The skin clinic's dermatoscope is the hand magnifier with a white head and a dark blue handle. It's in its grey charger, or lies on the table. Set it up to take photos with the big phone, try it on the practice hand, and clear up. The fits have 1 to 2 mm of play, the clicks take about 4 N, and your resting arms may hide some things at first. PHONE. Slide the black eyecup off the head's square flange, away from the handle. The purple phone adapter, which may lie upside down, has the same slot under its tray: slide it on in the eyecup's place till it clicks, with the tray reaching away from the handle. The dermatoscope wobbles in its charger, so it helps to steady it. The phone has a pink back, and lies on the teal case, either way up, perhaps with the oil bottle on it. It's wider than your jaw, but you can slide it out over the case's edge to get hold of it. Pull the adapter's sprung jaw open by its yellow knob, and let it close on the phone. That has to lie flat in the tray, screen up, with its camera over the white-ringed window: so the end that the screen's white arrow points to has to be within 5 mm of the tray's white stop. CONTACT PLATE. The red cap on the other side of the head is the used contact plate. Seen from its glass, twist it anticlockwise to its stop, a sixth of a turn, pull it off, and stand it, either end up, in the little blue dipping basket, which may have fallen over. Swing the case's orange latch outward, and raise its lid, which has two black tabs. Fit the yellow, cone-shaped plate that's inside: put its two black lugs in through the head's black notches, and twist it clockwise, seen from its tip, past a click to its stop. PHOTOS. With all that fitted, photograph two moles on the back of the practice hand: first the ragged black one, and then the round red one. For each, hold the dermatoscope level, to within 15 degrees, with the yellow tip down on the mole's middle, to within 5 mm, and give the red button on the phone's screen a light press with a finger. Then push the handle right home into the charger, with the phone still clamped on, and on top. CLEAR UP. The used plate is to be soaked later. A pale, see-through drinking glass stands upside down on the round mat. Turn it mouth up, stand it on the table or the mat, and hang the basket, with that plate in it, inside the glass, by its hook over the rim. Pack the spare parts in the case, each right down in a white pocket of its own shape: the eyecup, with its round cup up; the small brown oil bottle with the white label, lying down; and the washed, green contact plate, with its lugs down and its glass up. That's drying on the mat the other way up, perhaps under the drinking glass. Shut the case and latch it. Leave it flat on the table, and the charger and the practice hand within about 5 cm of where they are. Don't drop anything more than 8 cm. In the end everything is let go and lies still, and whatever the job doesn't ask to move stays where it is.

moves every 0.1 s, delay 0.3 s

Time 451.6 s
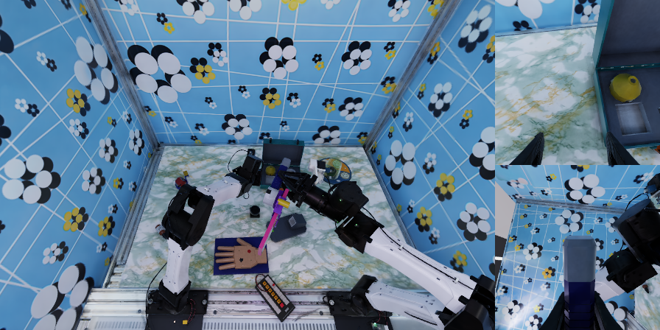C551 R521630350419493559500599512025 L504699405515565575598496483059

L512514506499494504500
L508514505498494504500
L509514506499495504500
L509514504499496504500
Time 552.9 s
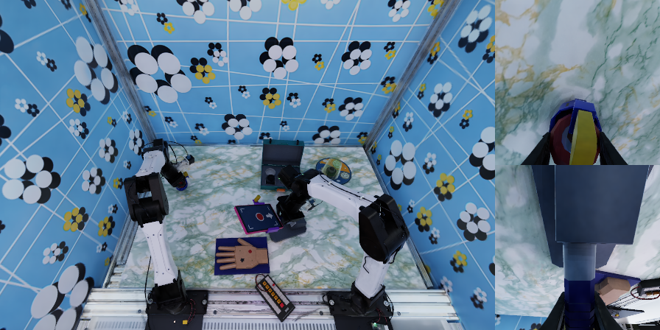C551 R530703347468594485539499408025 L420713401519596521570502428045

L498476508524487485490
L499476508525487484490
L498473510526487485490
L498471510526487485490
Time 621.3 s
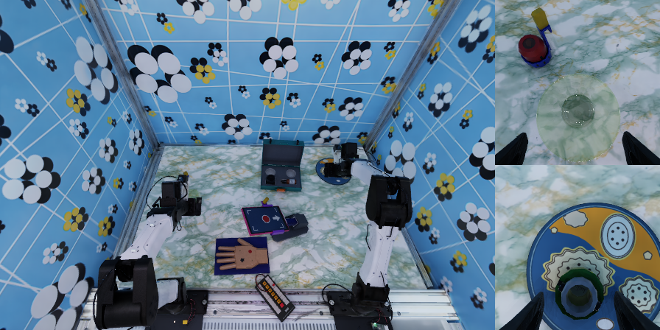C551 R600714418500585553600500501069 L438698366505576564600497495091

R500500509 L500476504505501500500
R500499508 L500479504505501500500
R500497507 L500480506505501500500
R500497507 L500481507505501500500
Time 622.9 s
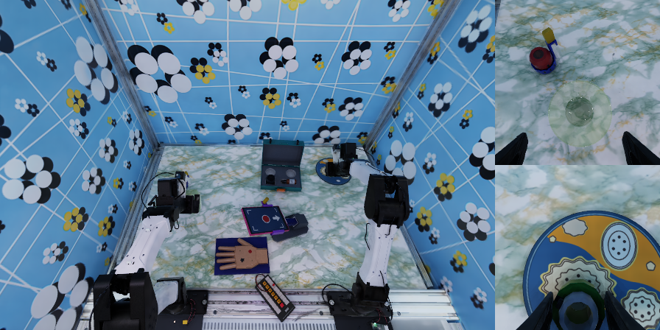C551 R600715421500583556600499501048 L438691365504574567600498495091

R500501498499500500494
R500501498499501500494
R500501498499500500504
R500501498
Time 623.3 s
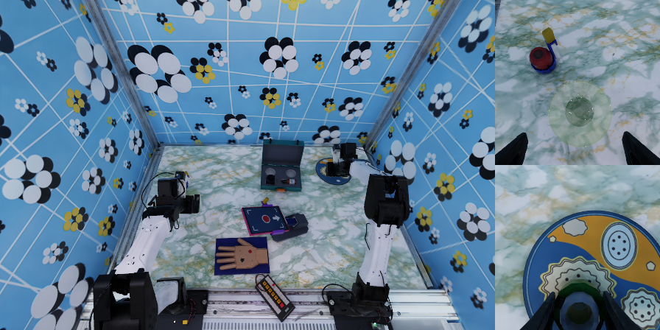C551 R600715421500583556600499501046 L438691365504574567600498495091

R501501498
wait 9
R500495498 L511490496505501495500
R500490498 L521480492510502490500
R500489498 L522479491510503490500
R499483499 L528478487512504487494
R500477501 L532483485510504485494
R500476501 L528492485507504486494
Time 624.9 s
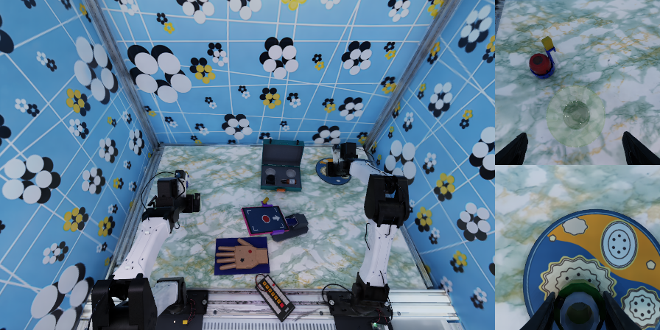C551 R600715421500584555600500500046 L440686365507569572600496494091

R490468496501500504500 L526489487508503487493
R480459491500500508500 L524489489508503487494
R472452485498500513500 L528488487509504487500
R475452492501500511500 L521492490506503489500
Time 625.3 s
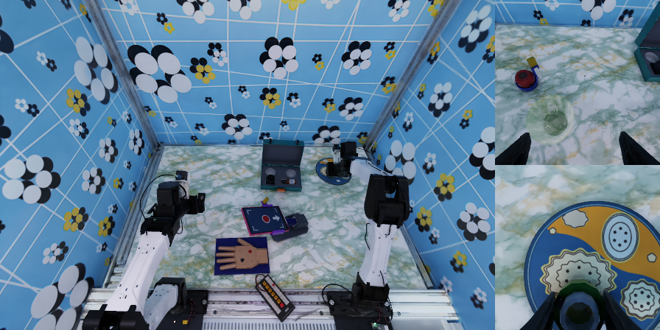C551 R600715419500586550600500500046 L448677362517558580598487489083

R470451492501499512500 L520491491507502489495
R467454488499499514500 L520490491507502488495
R463454483497499516500 L524488489509503487500
R470459487499500513500 L517490491507501490500
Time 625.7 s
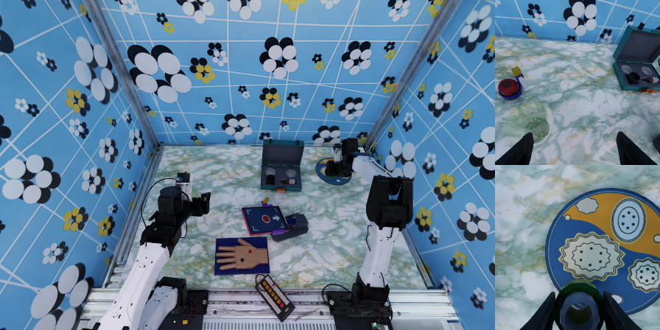C551 R596709413493589544600508499046 L455672360525548584596478484079

R469457486499500513500 L516489493508501490495
R467456484498500515500 L516489493508500490495
R463453482496499517500 L519487491510501489500
R469458487499499514500 L513490493508500491500
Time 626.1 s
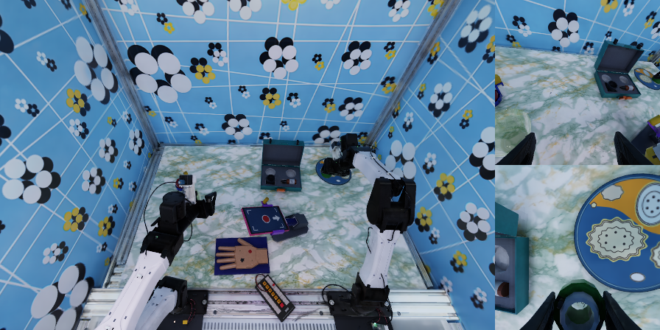C551 R589703409484591538598519498046 L461667357533538586593471477075

R468457485498499514500 L512487495508499490495
R466457481497499515500 L514486495509499489495
R462454478496499517500 L519484492510500488500
R468459483498499514500 L512489494508499490500
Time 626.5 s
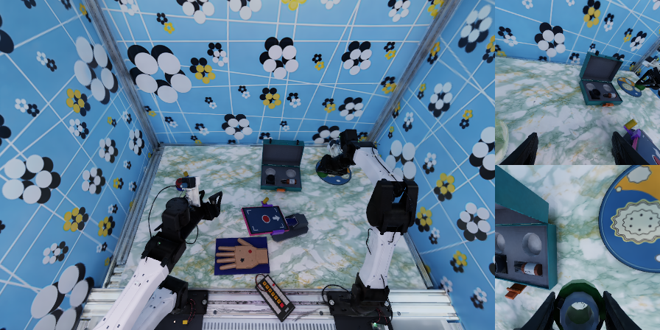C551 R580695403472591532595531495046 L468661355540526588589465471070

R467457481498499514500 L510486495509498490500
R466457480497499515500 L511485495510498489500
R462454477496499517500 L517483492511500488500
R469459482498499515500 L511486494509499490500
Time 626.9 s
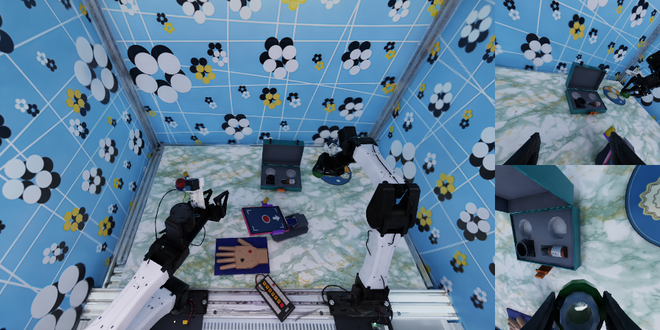C551 R572688398461589525591542492046 L475656353544515588584459465067

R468458480498499515500 L509484495509498490500
R467457478497499516500 L511483495510498489500
R462454475495499518500 L516482492511500488500
R468458480498498515500 L511490496508499490500
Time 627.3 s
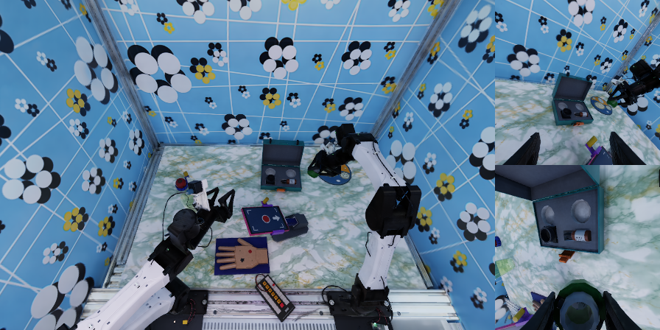C551 R565681392451585519585551488046 L480650350547502588579455458067

R468457479497498516500 L509488496508499490500
R467457477496499517500 L510484494510499489500
R463454474495499519500 L516481491511501488500
R469459478497498516500 L511487493509500490500
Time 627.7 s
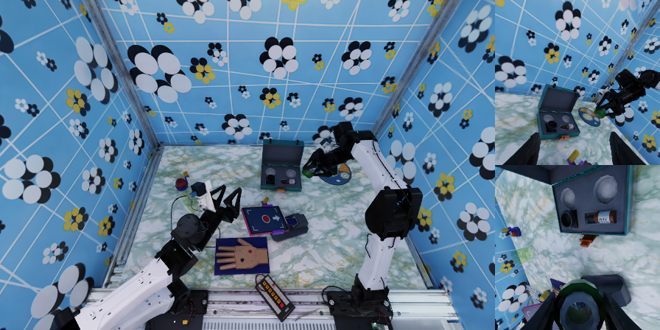C551 R557674387442580513579560483046 L486644348549489587574453452067

R468457477497498516500 L509486493510499491500
R468456477496499517500 L510485492511499490500
R463454473495499519500 L514480489513501489500
R470458478497499516500 L509486491510500491500
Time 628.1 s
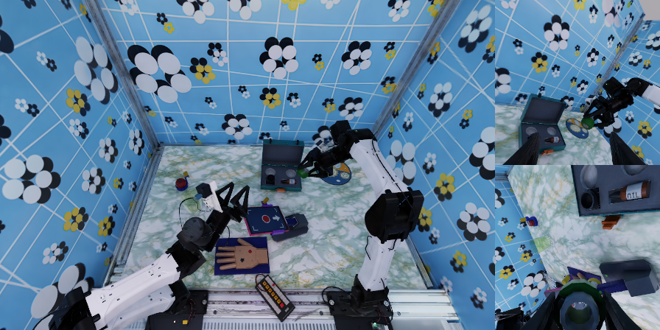C551 R549667381433573507571567478046 L493639347549478584568450447067

R470458476497498517500 L507482490510500491500
R469460476495499518500 L508477489512500489500
R465458473493498520500 L515476488513501489500
R471463478496498517500 L510479491510500491500
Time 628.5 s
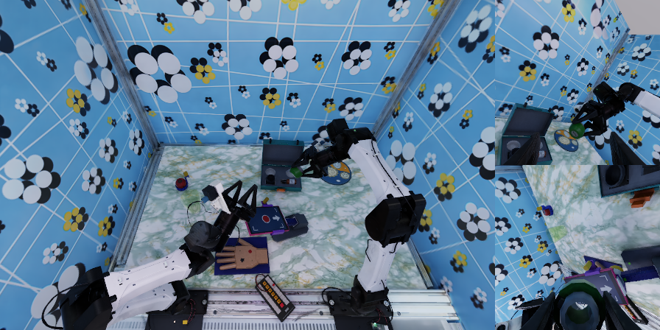C551 R541660376425566503563573474046 L498635345549467581563449442067

R470461478497498517500 L500480492508499492500
R470460478496499518500 L492483494506499494500
R465457474495498520500 L494490496504499497500
R472461480497498518500 L497495497
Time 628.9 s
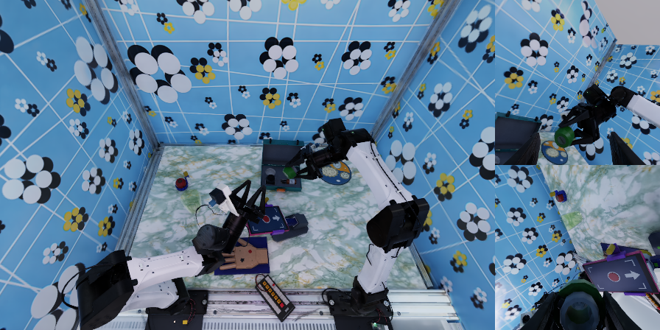C551 R533652370417556498553578466046 L504631343547456577558450436067

R472459480498498518500 L499498498
R471458480497498519500
R469457477496498520500
R473458480499497518500
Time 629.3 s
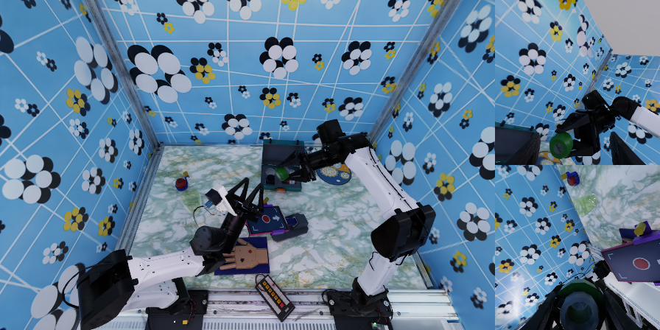C551 R525645364411545495543580459046 L503628342544451575556450434067

R477458484500497517500
R481461487501498516500
R482466486501497514500
R484467485502497513500
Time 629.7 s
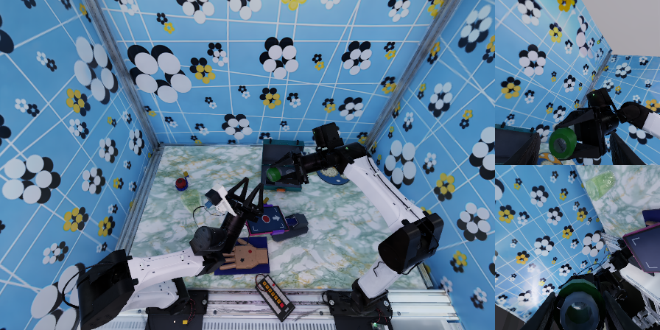C551 R517639358406534493533581451046 L502627342544451575557450434067

R486467487504497512500
R489470488505497511500
R491472488505497510500
R492473488505497509500
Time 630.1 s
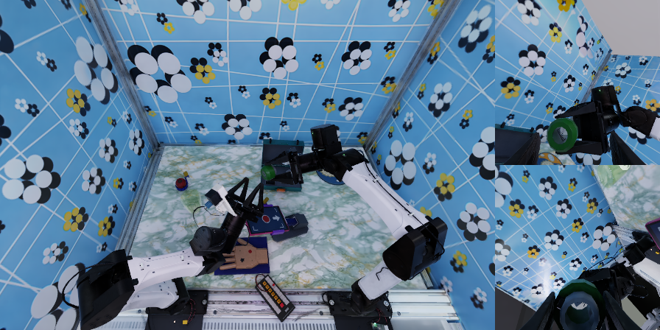C551 R512635356404525492525580446046 L502627342544451575557450434067

R492474487506497509500
R492474487506497509500
R495476488507497508500
R497478490507497507500
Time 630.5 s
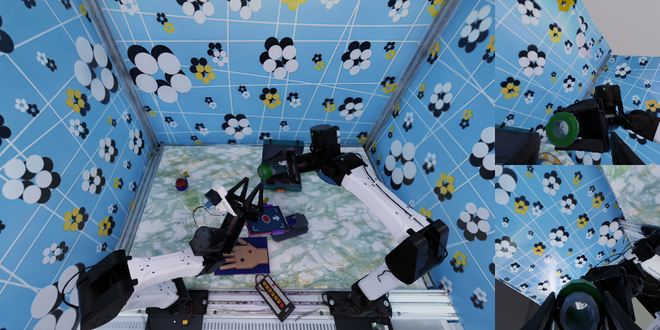C551 R510632355402521492521580444046 L502627342544450575557450434067

R499479491508498506500
R499481491508497506500
R499482491508497505500
R499483491508497505500
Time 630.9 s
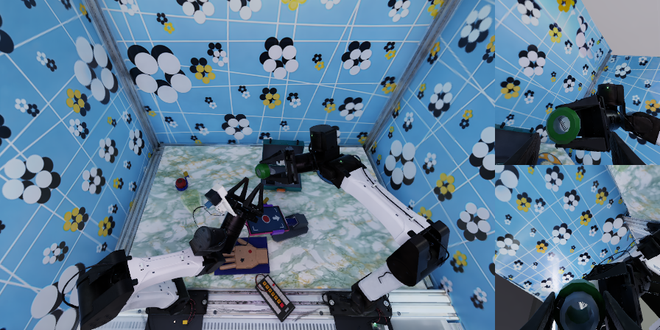C551 R508631354402518492519580443046 L502627342544450575557450434067

R499484492507497505500
R500488494506498504500
R500494498503499502500
hold
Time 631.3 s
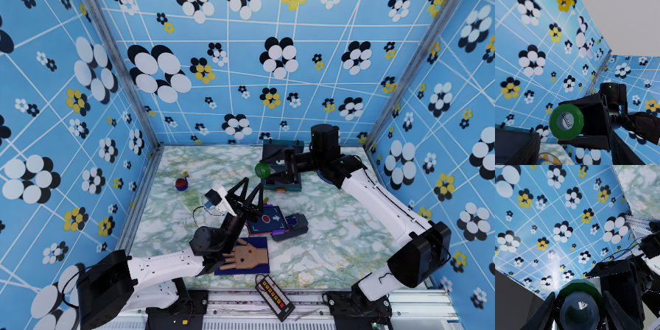C551 R508629353402517491518581444046 L502627342544450575557450434067

R499503502
R499503502
R499503502
R499503502
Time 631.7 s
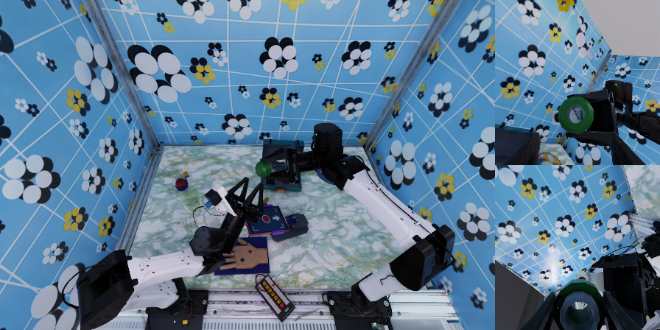C551 R508625351401513490516585449046 L502627342544451575557450434067

R499503502
R499503502
R499503502
R499503502
R500503502
R500502502
R500502501
R500502502
R500502501 L504495506500501499500
R500502501 L507492512500502499500
L509489515501502498500
L510486516501502498500
L508486512501502498500
L508484514501502497500
L509482518
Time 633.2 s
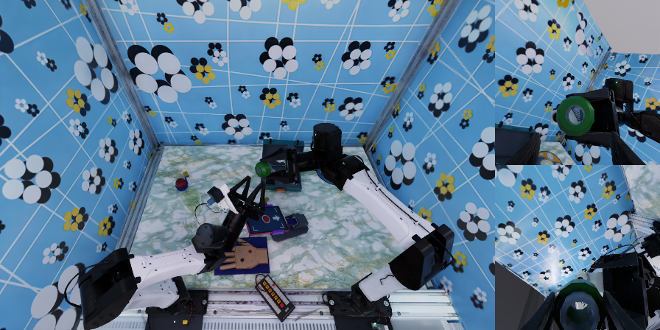C551 R508626352401513490517584449046 L504628344546451574556451433067

L508485516
L505488510
L502491505
L501491505
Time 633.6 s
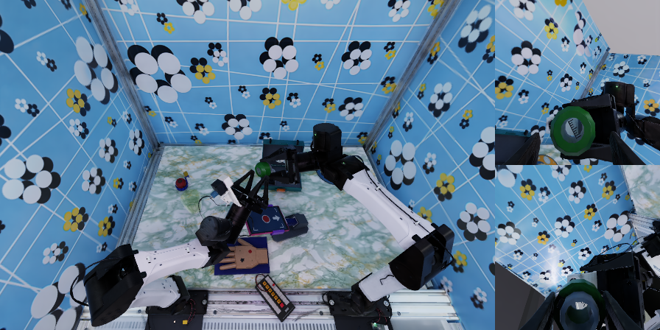C551 R508626352401514490517584449046 L507625348547451573554450432067

L500491505
L500490505
L499492504501499498494
L499496502501499499494
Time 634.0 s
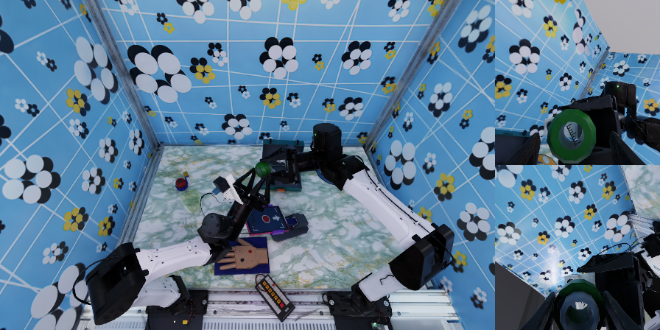C551 R508626352401514490517584449046 L508624348548451573554450432067

L499499501500499500488
L500500501500499500488
L499499500500499500488
L500498499501500500488
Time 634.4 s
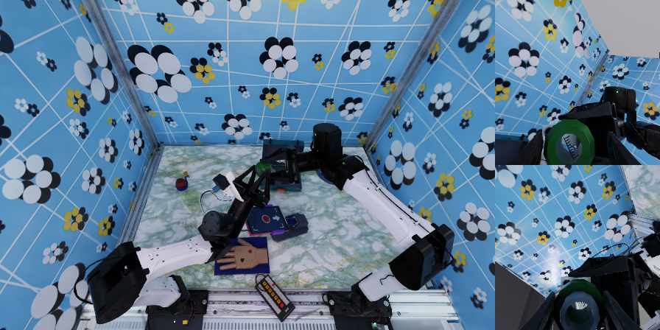C551 R508626352401514490517584449046 L508622349546450573553450432059

L500497498501500499488
L500497498501500499488
L500497498501500499494
L500497498501500499494
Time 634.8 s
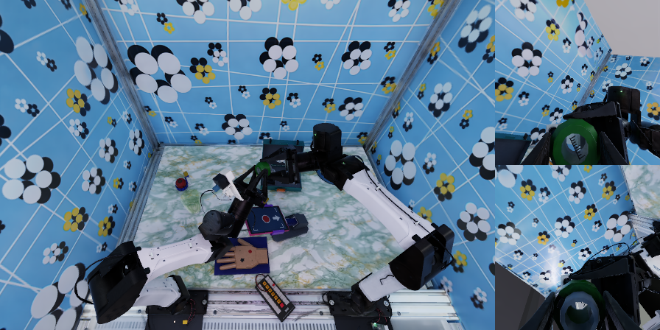C551 R508626352401514490517584449046 L507623350546451574555450433046

L500497498501500499494
L500497498501500499504
L500497498
L500497498
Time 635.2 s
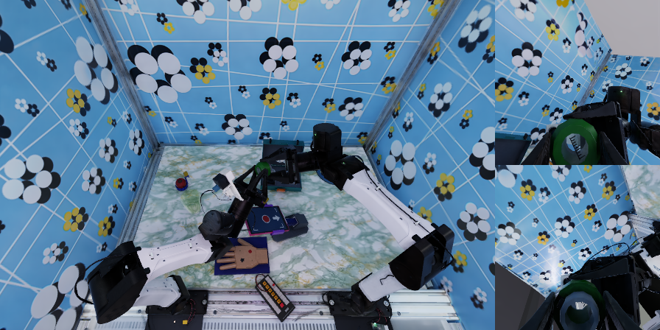C551 R508626352401514490517584449046 L507623350546451574555450433046

L500497499
L499497499
L499497499
L499497499
L499497499
L499497499
L500498499
L500498499
L500497499
R500500501500500500519 L499498499
R500500500500500500519 L500498499
R500500500500500500513
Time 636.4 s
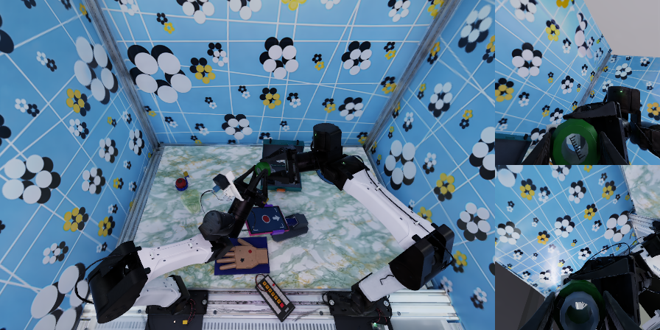C551 R508626352401514490517584449046 L507623350545451574555450433046

L500507502
L501510503498500503500
L501510503498500503500
L501510503498500503500
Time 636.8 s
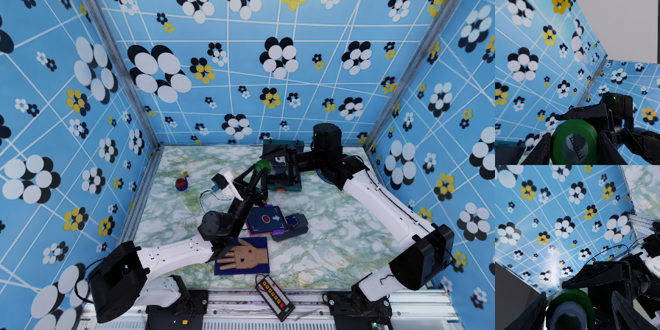C551 R508626352401514491517584449064 L507620349544447572552450431046

L501510503498500503500
R515498501 L501510502498500503500
R529496502 L501510502498500503500
R535495502 L501508502498500503500
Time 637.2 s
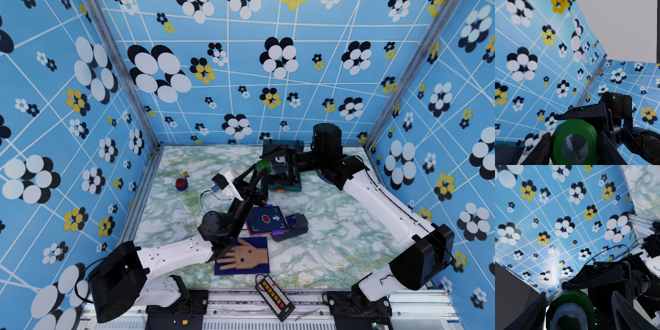C551 R508626352401514491517584449064 L507620349545447572552450431046

R531501506508497498500 L500504502
R521505506516493496500
R511514511522490493500 L493507513497501507500
R506528515522489491500 L488513524494502514500
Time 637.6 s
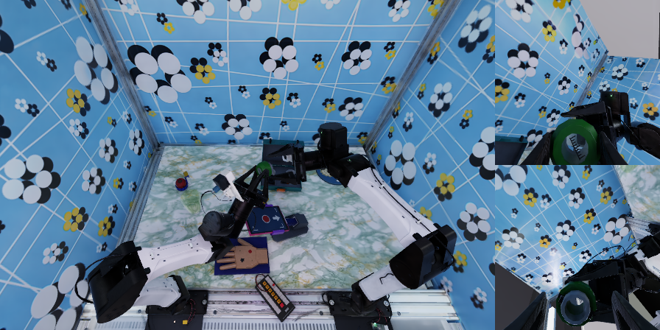C551 R515628355401515493517583447064 L508622349546449573553450431046

R505528508514491492500 L490511520494503512500
R507527507514492492500 L496517519492506515500
R507523509517493492500 L502523521491508518500
R506516509515494494500 L502518519493507515500
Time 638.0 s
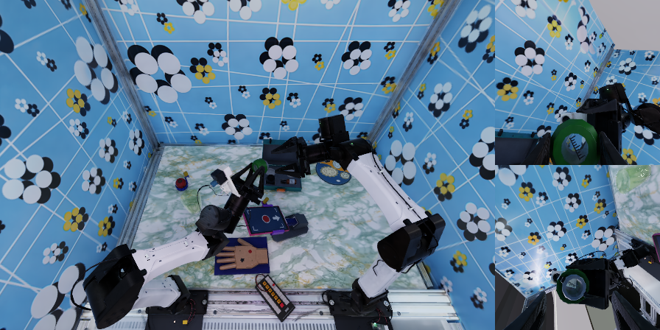C551 R517630361403523490525591467064 L504625355548455575559453434046

R506521512515494493500 L500516521494506515500
R506524513515494492500 L503514520495507515500
R506520512514495493500 L503510518496506513500
R506522513515495493500 L502517522496505515500
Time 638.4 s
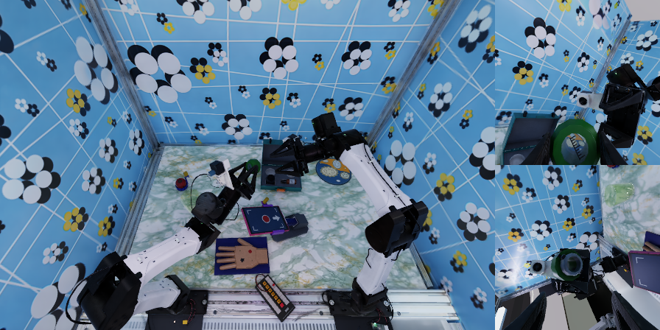C551 R518636365406531487533593484064 L501635363557473577564456437046

R506522514516495492500 L504523522496506517500
R505519514515495493500 L503520522497505516500
R506521516515495493500 L502522522497505516500
R506522516515495492500 L502523521498506516500
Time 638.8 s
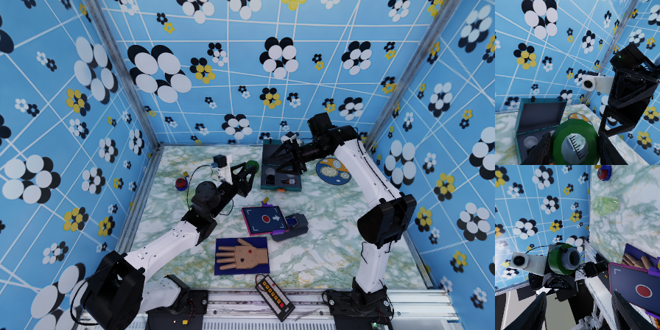C551 R518642369409540488540592500064 L500642369564489576567460437046

R506521516514495493500 L501521521498505516500
R506521517515495492500 L501524521498505517500
R506521517515494492500 L501525521498505517500
R506520517515495492500 L500525521499505516500
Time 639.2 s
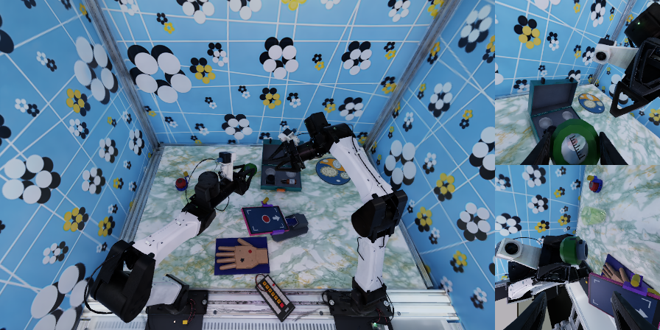C551 R519648373412546490545588515064 L500652374568504573570465438046

R506521517515495493500 L498528521499504517500
R506522517515495492500 L497530521499505518500
R505521518516495493500 L498527520499505517500
R504523521516494493500 L496528521499505517500
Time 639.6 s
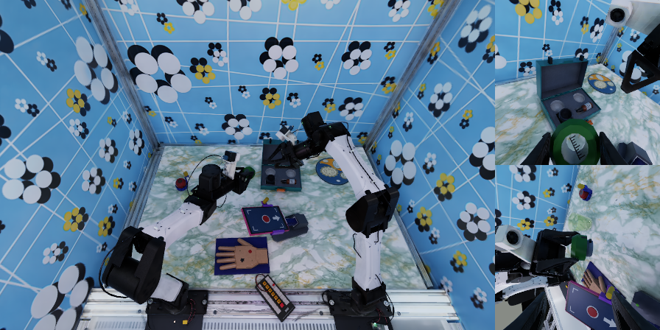C551 R519654379417555494550580534064 L499666381569524568572472437046

R503523522517494493500 L495531520498505518500
R503522521516494493500 L495530519498505518500
R503521521517494493500 L493532519498505518500
R503521522518494493500 L492533519497505519500
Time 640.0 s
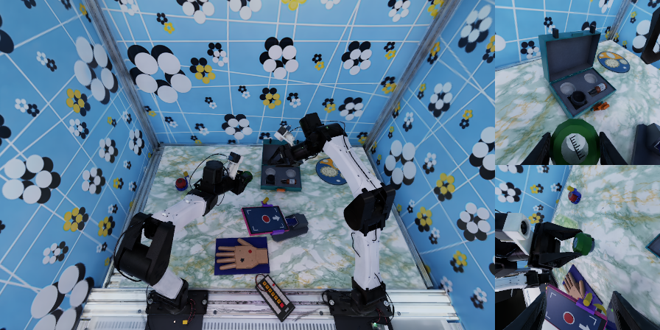C551 R520660383421561498553570548064 L497678386567540563574479436046

R503520521517495493500 L491532518498504518500
R503523522517495493500 L489534518497504519500
R503527522517495492500 L486537518497504519500
R502526521516495493500 L485536519497503519500
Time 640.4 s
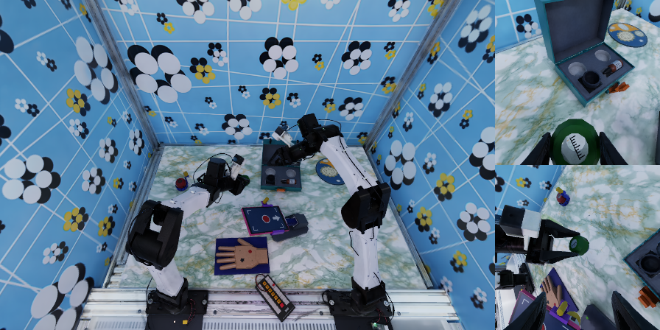C551 R521665389425566505554557562064 L495690389562555556573486433046

R501528524518494492500 L488533515499502515500
R500529527521493491500 L492531511501501511500
R500530528522492491500 L496524509503500507500
R499529525520493491500 L497519510504500505500
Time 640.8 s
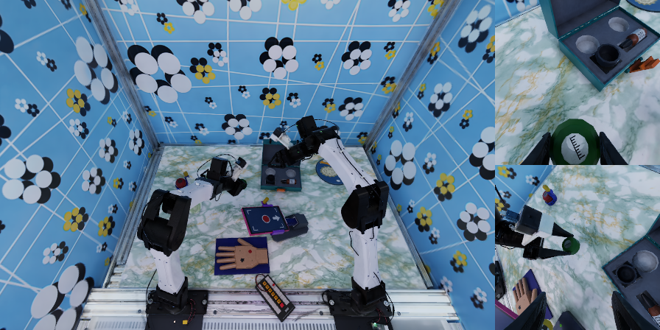C551 R522671395430570512554542573064 L492703393555567549571493430046

R498525522518493492500 L498514510505500503500
R497517516513495495500 L498510509505499503500
R497514513511496496500 L498508508504499502500
R497513511509496496500 L498506508504499502500
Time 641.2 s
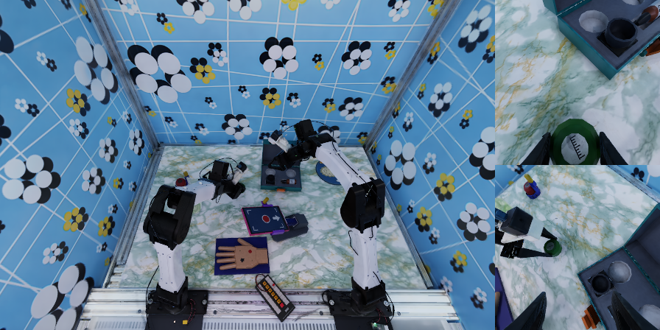C551 R523679402435572522552522582064 L491710393552571547571495429046

R497514509508497496500 L498506508504499502500
R496513509507497497500 L498507507503499502500
R497514507506497497500 L498508507503499503500
R497513508506497497500 L498508507503499503500
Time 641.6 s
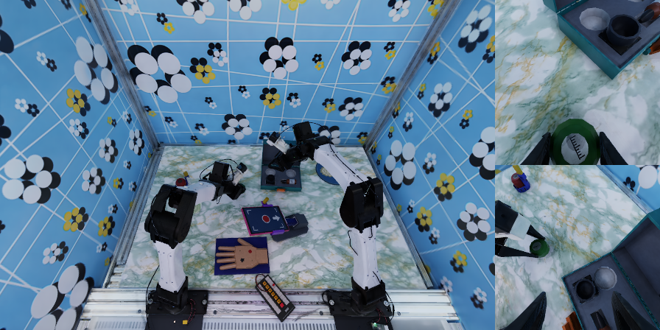C551 R524682405437573528550510586064 L491711393552571548570496429046

R497514507506497497500 L498508507503499503500
R497513505504498498500 L498506507503499502500
R497511503 L498506506503499502500
R496508501 L498505506503499502500
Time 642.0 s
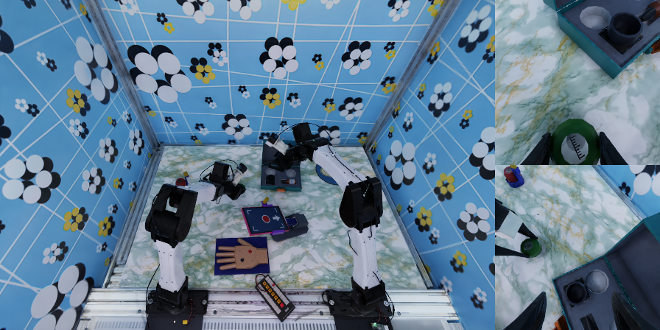C551 R524684408438572531547502588064 L491712394552571548571496429046

R496507501 L498505506503499503500
R496507500 L498504505502499502500
R496508499 L499502504502500502517
R497507499 L499502502501500501517
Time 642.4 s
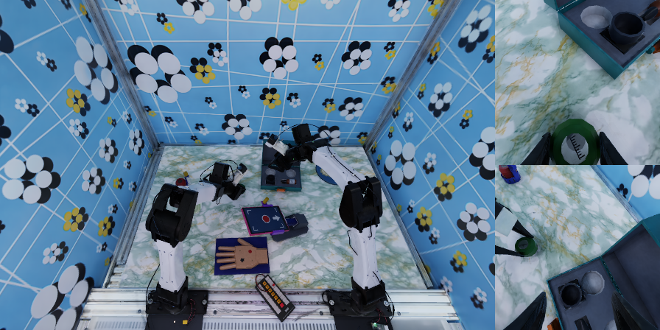C551 R524685409439572533547499589064 L491713394552570548571497429046

R498505499 L499502501500500501511
R499503500 L500500500
hold
hold
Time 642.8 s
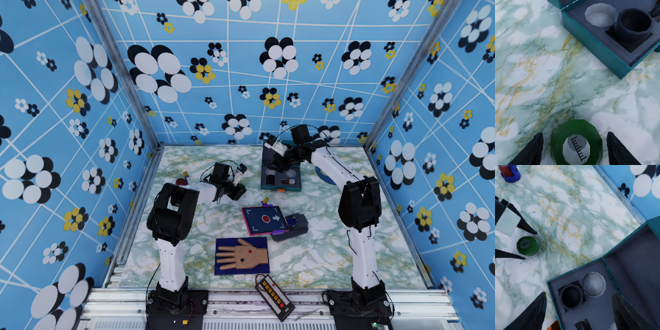C551 R523686409439572533546499589064 L490714395550570550571499430061

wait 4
L497487496
L493476492
R489507492499498500500 L491469490
R478515485499495500500 L490461490
R468520479499493500500 L491461490
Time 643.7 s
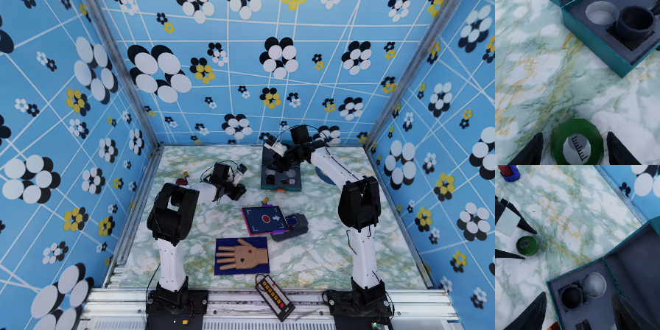C551 R523687409439572532546499589064 L490714395550571549571499430061

R473512484501494501500 L494472490
R473509487502495502500 L485477494499502500494
R475510489502496502500 L475478498498503500494
R471513487502495502500 L466473503499504500500
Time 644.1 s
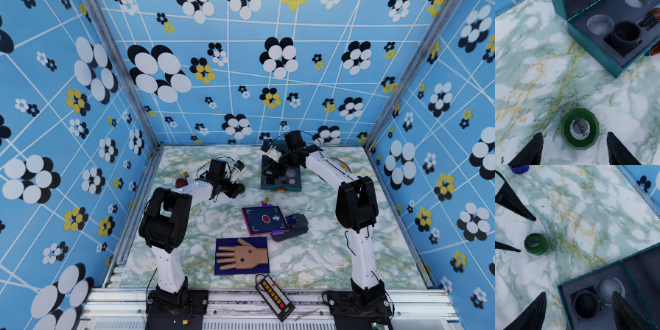C551 R516693403438574527541501591064 L487706393549571551572500430061

R475510489502496501500 L475470504501505499500
R473512488501495501500 L478468503502507498494
R473514487501495501500 L478470501501508498494
R470518485501495501500 L473470501500508499495
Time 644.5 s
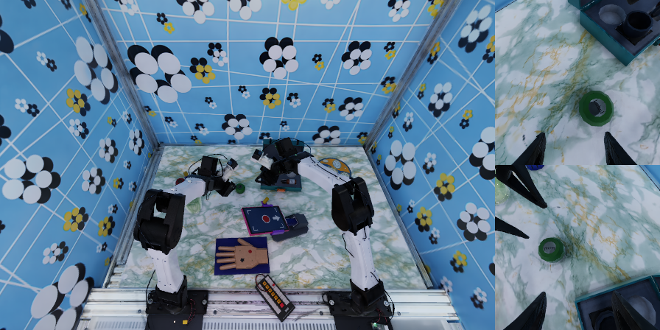C551 R508698398436573523535501594064 L478704394547574549572499431056

R476515487500496501500 L477473501500506499500
R485507494 L476477500499507499494
R495499502 L474483498498508499492
R501495506 L470484500497509499494
